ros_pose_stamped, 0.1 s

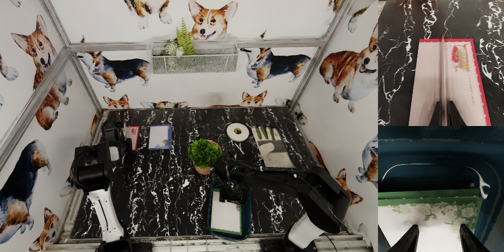R 179 -111 36, -2 -2 -100, -18 -98 2, 54. L 512 391 17, 75 1 -66, 1 -100 -1, 12. Camera -121 66 894, 64 -1 -77, -2 -100 -1
right_pose: {position: {x: 0.1792, y: -0.1112, z: 0.0357}, orientation: {x: 0.996, y: -0.093, z: -0.010, w: 0.009}}
right_gripper: {position: 0.0538}
left_pose: {position: {x: 0.5117, y: 0.3906, z: 0.0168}, orientation: {x: -0.912, y: -0.003, z: -0.410, w: 0.006}}
left_gripper: {position: 0.0117}

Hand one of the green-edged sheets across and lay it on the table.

right_pose: {position: {x: 0.1821, y: -0.1095, z: 0.0284}, orientation: {x: 0.996, y: -0.084, z: -0.004, w: 0.006}}
right_gripper: {position: 0.0485}
left_pose: {position: {x: 0.5126, y: 0.3867, z: 0.0249}, orientation: {x: -0.912, y: -0.007, z: -0.410, w: -0.002}}
left_gripper: {position: 0.0421}
